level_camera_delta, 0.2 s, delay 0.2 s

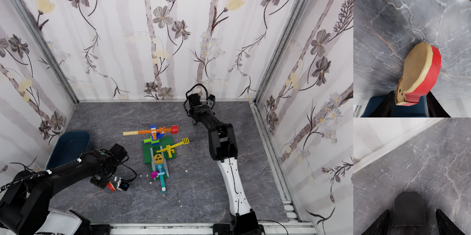R 182 880 752, 47 68 56, 77 -1 -64, 61. L -337 849 343, -37 92 15, -37 1 -93, 42. Camera 903, 0 77 64, 100 0 0

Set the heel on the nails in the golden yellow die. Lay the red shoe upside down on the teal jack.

R496505503500498503501 L496507499499500501501
